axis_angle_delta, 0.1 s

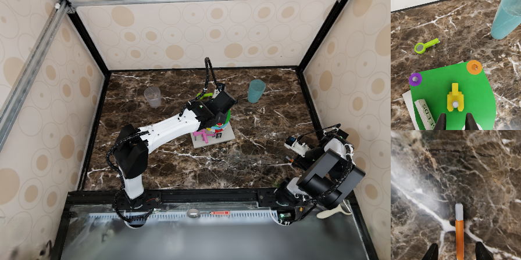R 153 -397 39, 17 18 -97, 71 -71 0, 41. L 334 -40 191, 66 -20 -72, -31 -95 -2, 20. Camera -150 43 923, 47 1 -88, -2 -100 -2

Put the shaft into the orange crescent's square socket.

right position: 0.6 0.0 -1.1; rotation: -0.40 -0.37 0.84 0.7; gripper: 4.0
left rotation: -0.68 -0.08 -0.73 0.1; gripper: 2.1
